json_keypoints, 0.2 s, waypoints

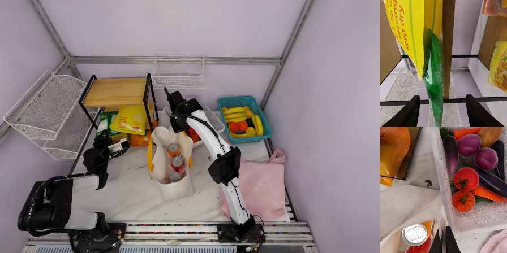R 427 -34 208, 37 12 -92, 38 -93 3, 3. L 396 339 176, 99 15 -5, -5 0 -100, 55. Camera -108 -78 883, 63 0 -78, 0 -100 1
{"right": {"points": [383.3, -48.5, 318.6, 422.8, -22.9, 207.7, 431.6, -44.4, 208.3]}, "left": {"points": [277.8, 321.9, 182.2, 394.4, 339.4, 138.8, 398.3, 339.4, 213.3]}}

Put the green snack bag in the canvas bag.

{"right": {"points": [382.4, -48.8, 320.5, 422.6, -23.8, 209.7, 430.2, -42.3, 210.1]}, "left": {"points": [291.6, 323.2, 187.9, 409.5, 340.8, 148.4, 411.1, 340.8, 222.1]}}
